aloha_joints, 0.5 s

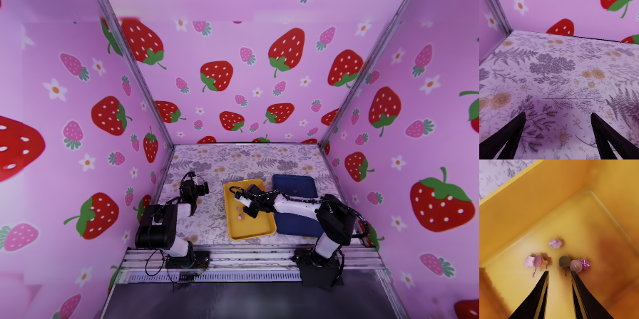R joints 53 100 58 -21 -6 -9, 231 20 49, 21 42 -88, 89 -46 -1, 32. L joints 0 89 24 34 -1 -4, 383 305 64, 86 1 -51, 5 -100 7, 93. Camera -105 60 889, 63 0 -78, -1 -100 0
[0.004, 1.547, 0.427, 0.590, -0.017, -0.078, 1.00, 0.928, 1.738, 1.009, -0.364, -0.099, -0.164, 0.35]

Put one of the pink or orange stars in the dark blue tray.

[0.004, 1.547, 0.427, 0.590, -0.017, -0.078, 1.00, 0.940, 1.776, 1.032, -0.267, -0.122, -0.177, 0.35]
